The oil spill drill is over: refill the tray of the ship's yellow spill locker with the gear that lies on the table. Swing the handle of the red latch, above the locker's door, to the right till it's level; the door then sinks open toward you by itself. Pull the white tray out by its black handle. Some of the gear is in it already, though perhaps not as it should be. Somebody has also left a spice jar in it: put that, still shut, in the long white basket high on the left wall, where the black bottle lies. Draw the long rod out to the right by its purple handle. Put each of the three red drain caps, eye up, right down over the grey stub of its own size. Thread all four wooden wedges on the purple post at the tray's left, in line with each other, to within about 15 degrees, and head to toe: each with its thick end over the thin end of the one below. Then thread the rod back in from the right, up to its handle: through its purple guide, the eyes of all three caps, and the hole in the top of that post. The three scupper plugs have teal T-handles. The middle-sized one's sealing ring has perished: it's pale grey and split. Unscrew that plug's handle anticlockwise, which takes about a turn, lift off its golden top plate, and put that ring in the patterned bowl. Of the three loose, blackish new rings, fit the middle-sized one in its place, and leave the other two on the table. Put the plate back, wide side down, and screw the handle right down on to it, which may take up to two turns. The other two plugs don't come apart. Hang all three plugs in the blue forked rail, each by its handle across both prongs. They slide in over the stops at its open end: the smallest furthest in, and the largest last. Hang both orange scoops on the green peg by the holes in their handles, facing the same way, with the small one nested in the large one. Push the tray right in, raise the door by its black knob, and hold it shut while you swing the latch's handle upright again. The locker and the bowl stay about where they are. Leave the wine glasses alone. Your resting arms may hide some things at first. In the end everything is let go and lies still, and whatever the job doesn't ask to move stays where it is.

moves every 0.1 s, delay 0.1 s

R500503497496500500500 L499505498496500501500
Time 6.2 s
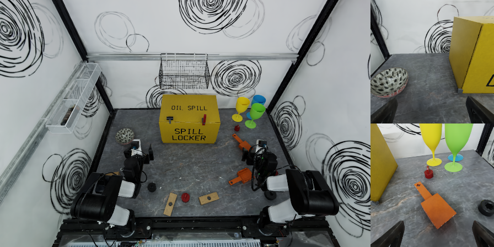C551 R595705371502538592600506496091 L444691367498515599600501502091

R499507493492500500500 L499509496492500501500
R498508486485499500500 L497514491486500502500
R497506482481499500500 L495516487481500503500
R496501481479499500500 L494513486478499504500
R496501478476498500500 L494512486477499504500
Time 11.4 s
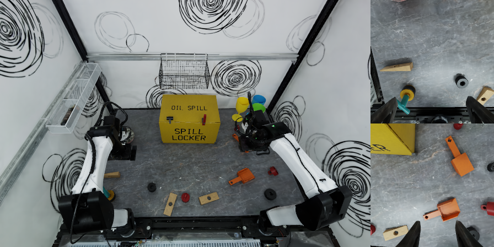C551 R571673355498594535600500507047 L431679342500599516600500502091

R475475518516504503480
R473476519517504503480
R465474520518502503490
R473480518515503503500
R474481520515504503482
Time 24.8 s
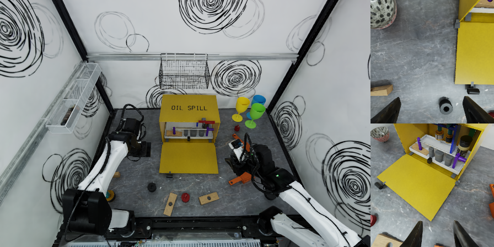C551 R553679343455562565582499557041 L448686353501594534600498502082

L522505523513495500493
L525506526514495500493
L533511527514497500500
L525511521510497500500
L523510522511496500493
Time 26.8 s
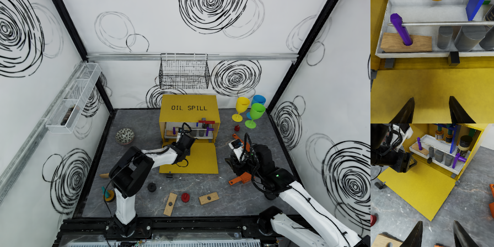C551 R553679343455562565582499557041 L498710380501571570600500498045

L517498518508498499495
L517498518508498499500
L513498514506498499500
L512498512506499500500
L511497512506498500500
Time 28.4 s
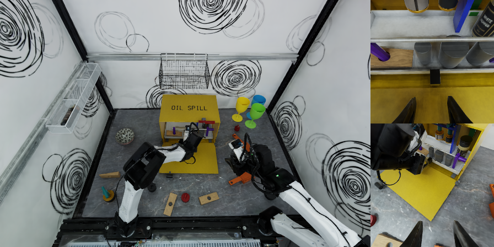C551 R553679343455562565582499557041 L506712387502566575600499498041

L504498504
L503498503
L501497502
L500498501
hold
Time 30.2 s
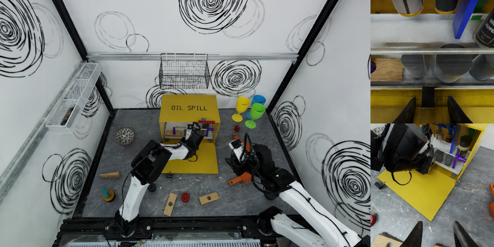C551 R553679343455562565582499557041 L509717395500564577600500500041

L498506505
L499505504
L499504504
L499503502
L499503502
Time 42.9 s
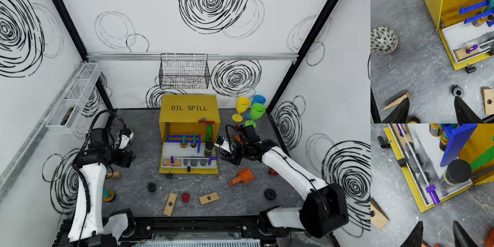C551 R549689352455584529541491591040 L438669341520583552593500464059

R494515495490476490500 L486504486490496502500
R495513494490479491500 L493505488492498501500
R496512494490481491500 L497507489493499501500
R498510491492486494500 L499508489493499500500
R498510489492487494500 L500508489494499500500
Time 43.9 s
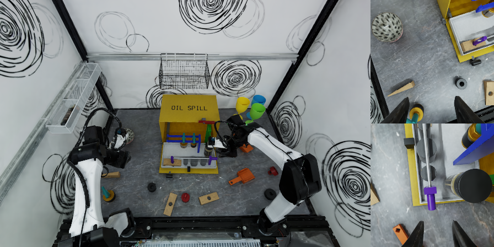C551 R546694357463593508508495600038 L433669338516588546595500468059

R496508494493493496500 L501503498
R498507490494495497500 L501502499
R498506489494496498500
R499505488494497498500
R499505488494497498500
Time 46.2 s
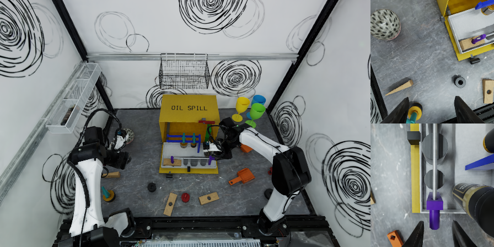C551 R542703357466594502499498600038 L434670337517588544595498468059

R497512499498502501500
R498512496497502500500
R499512495497502500500
R499509495497502500500
R500508495498502500500
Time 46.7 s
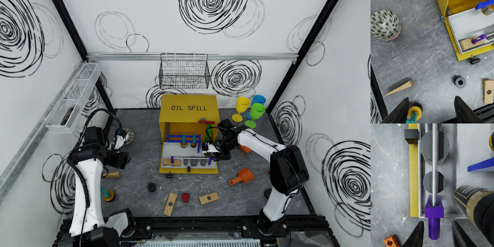C551 R541706357466594501499499600038 L434670337517588544595498468059

R500507496498502500500
R500506496498502500500
R500506496498502500500
R500506496498502500500
R500505497
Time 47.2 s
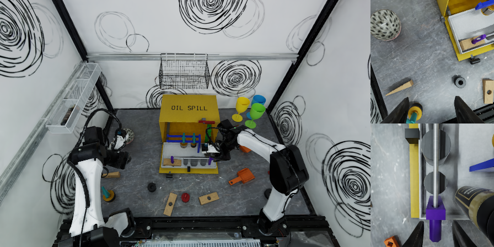C551 R541706356467594500499500600038 L434670337517588544595498468059

R500503498
hold
hold
hold
R500499500500500501468
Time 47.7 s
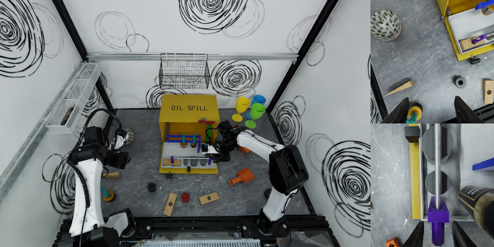C551 R541708356467594500501501600038 L434670337517588544595498468059

R500499500500500501468
R500499500500500500486
R501499500500500500493
R501499500500500500493
R501499500500500500493
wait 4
R503498500501500499509
R506497500501500497500
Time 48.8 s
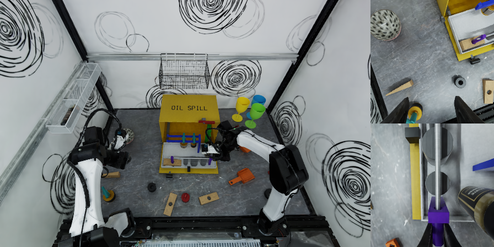C551 R541708356466594499501501600015 L434670337517588545595498468059

R513495499501500495500
R519493498500500493500
R524492498501499492500
R529491498501499492500
R531491498501498493500
R530491499502498494500
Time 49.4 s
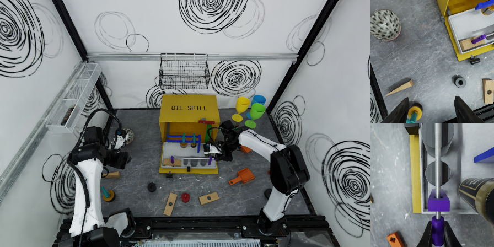C551 R545707356469595498501502600015 L434670337517588545595498468059

R529491499502498495500
R527491498503498496500
R527492498503498496500
R527492498503497496500
R527492498503497496500
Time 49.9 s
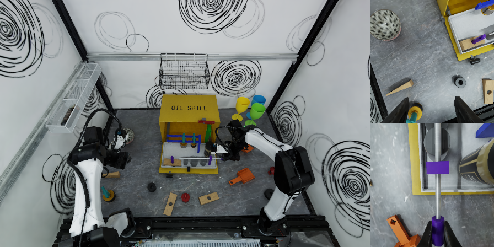C551 R555707356472596498502503600015 L434670337517588545595498468059

R527493498502497497500
R527493498502498497500
R526493498502498496500
R526493497502498496500
R527493497503497496500
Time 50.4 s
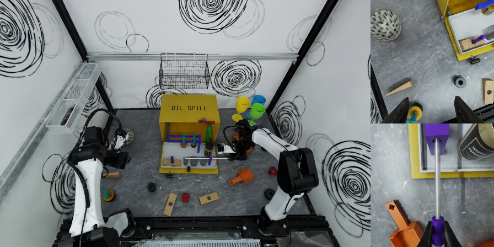C551 R563706356473596498501503600015 L434670337517588545595498468059

R528493497502497496500
R528493497502498496500
R526493497502497496500
R526493497502497496500
R531493496502497496500
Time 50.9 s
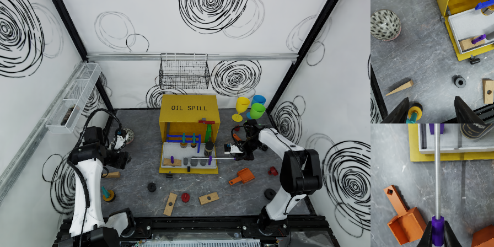C551 R572706356474597498501502600015 L434670337517588545595498468059

R536493495501496496500
R542493495501496496500
R545493495501496497500
R544492496501496497500
R541492497501496497500
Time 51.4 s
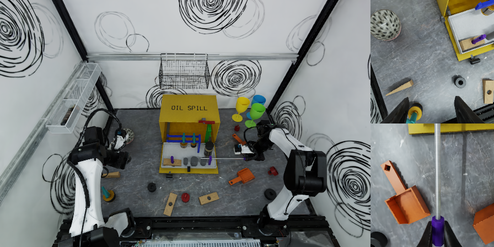C551 R586706355474597499502502600015 L434670337517588545595498468059

R536492498501496497500
R532494498500496497500
R528496498499497497500
R525497498499498498500
R522496501500506498500
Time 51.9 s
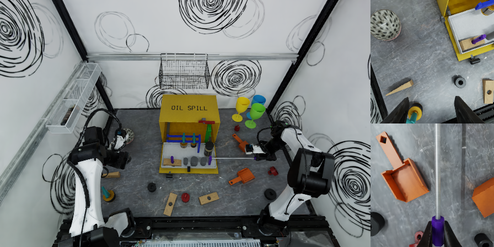C551 R599704355475597501502500600015 L434670337517588545595498468059

R521494503500514499500
R518500505501520499500
R516505507503525499500
R513513506503525500500
R510517502503525501500
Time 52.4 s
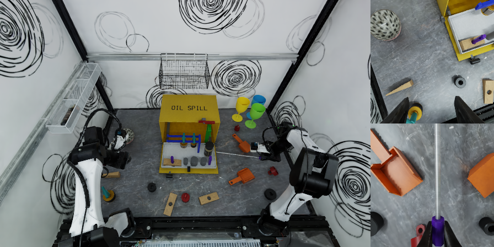C551 R606707356476597506521499598015 L434670337517588545595498468060

R509516504504522501500
R509515506505520500500
R508515508505517500500
R508515508505514499500
R507511508505510499500
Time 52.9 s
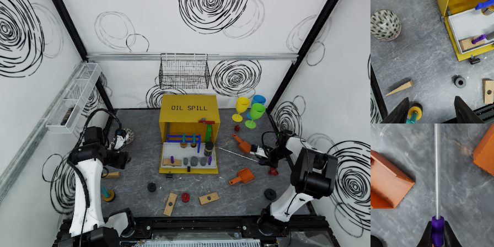C551 R608716354477597511543500590015 L434670337517588545595498468060

R505510506504507499500
R504509504502504500500
R502510502
R502510501
R501510499
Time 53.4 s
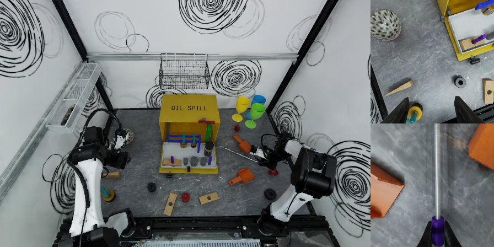C551 R609720355478596515548497587015 L434670337517588545595498468060

R500509497498502501500
R500509496
R500508496498501501500
R500506496
R501504498
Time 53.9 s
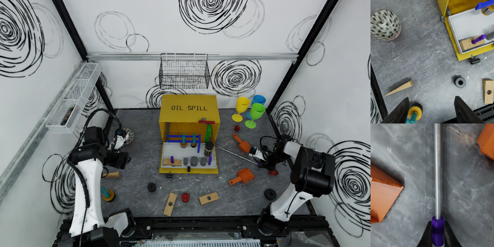C551 R608723354477596514549499587015 L434670337517588545595498468060

R501502499
R501502498
R501502498
R500502498
R500502498
R500502499
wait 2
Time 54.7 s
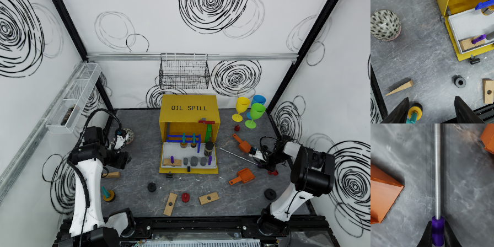C551 R608724354477596513549500587015 L434670337517588545595498468060

hold
hold
R500500500500501500522
R500500500500501500522
R500500500499500500512
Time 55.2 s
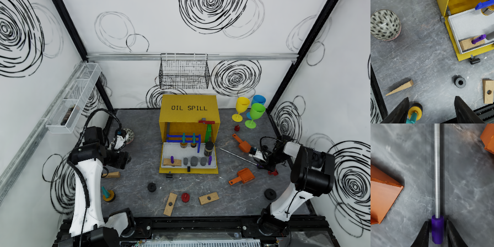C551 R608724354477596514549500587030 L434670337517588545595498468060

hold
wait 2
R501495498
R501492496
R502482492497500501500
R503473489497499501500
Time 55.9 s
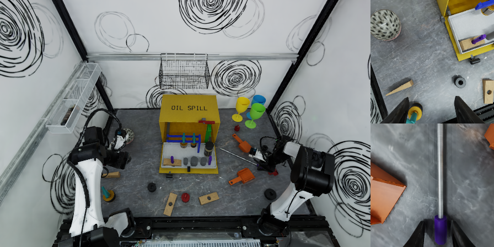C551 R608724353476596511550502587036 L434670337517588545595498468060

R493459499502497506507
R481450508507495511507
R468456515510492515510
R458466517510490517507
R457476514509489516500
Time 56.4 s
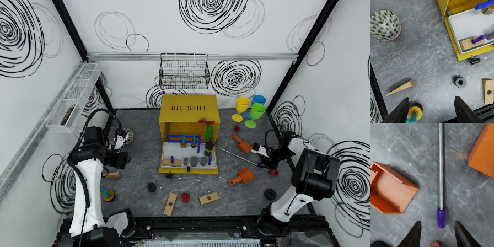C551 R605713354466593513549505587047 L434670337517588545595498468060

R454479516509488516506
R454481518510488516506
R458483518510489516500
R456487518509489517506
R455488520510489517506
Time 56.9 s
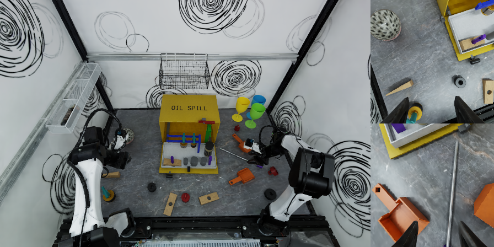C551 R588708358447584514536508593055 L434670337517588545595498468060

R458488521510490516500
R456487521511489517505
R456488522511490518505
R458489521511490517500
R457490520510490517500
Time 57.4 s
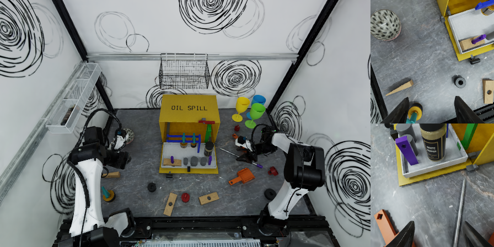C551 R572707363430571511523508597063 L434670337517588545595498468060

R455490521510490518500
R465490518509492514500
R466492516509493514505
R468492516508493513505
R473493514507494511500
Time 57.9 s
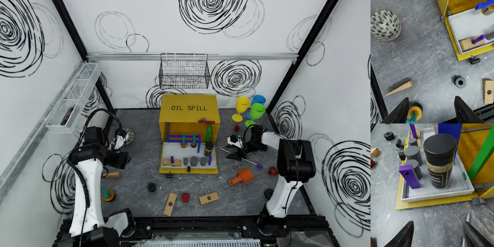C551 R559708367418557507512505599066 L434670337517588545595498468060

R475494513506495510500
R478494511506496510500
R479494511506496509500
R480496510505496508500
R483496510505496507500
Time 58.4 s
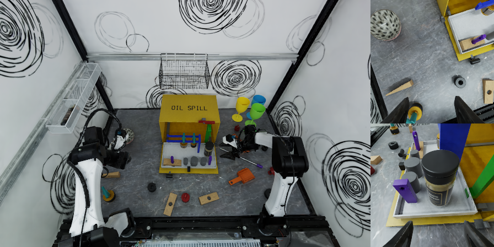C551 R551709369413549504506502600068 L434670337517588545595498468060

R485495509504497507500
R486496508504497506500
R488495507504497505500
R488496505503497504500
R489497504502497504500
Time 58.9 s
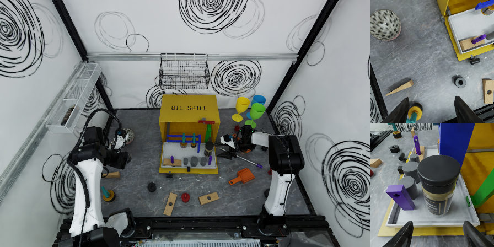C551 R547710371410544502503501600068 L434670337517588545595498468060

R491497503502498503500
R492497504502498503500
R494495504502499502500
R494495503502499502500
R494495503502499502500
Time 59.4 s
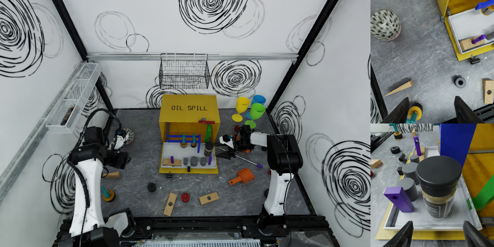C551 R546711371410543501502502600068 L434670337517588545595498468060

R495495503502499502500
R496495503502499502500
R497496503
R499498502
hold
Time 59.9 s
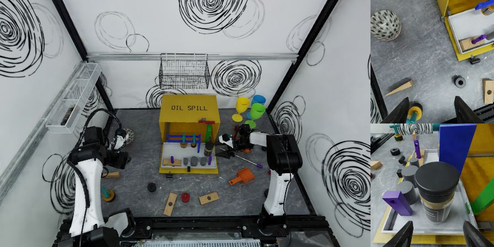C551 R545709371409542501501500600068 L434670337517588545595498468060

hold
hold
R496502501
R492504503
R486506504501501500500
R483508504
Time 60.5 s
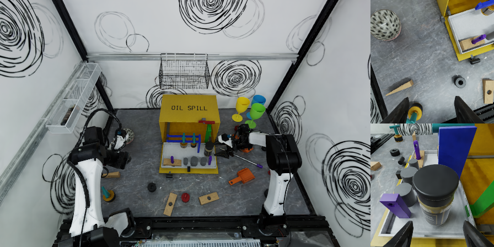C551 R543709372409541501501500600068 L434670337517588545595498468060

R485509503
R488511501
R492512500
R493512498
R494512497499501498500
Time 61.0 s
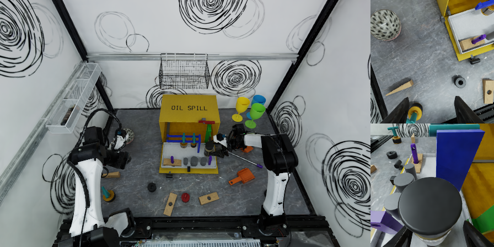C551 R536710373408539501500498600068 L434670337517588545595498468060

R496511497499501497500
R498512496498501497500
R498513494497501497500
R500513493497501496500
R501512494498501496500
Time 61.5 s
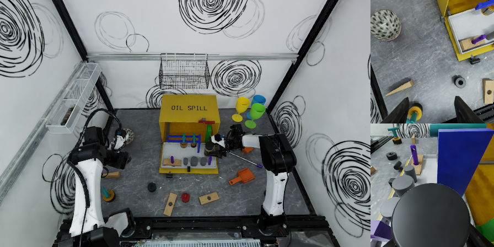C551 R534711373408539500500499600068 L434670337517588545595498468060

R502511495498501496500
R503511496498502496500
R503511496498502496500
R503511496499502496500
R503508498499501497500
R502504500
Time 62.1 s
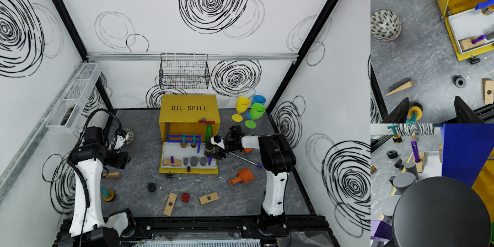C551 R534713371409541500500501600068 L434670337517588545595498468060

hold
hold
hold
R500500500500500500467
R500500500500500500467
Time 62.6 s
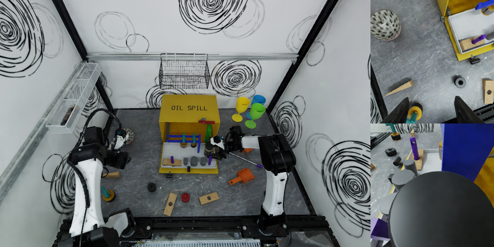C551 R534714371409542500501501600060 L434670337517588545595498468060

R500500500500500500483
R500500500500500500489
R500500500500500501489
R500499500500500501489
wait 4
R501497499 L506499501501502498500
R503494497500499500490 L512497502503505496500
R507487495499499500490 L523493503507511492500
R511480492498498500490 L533490503511515489500
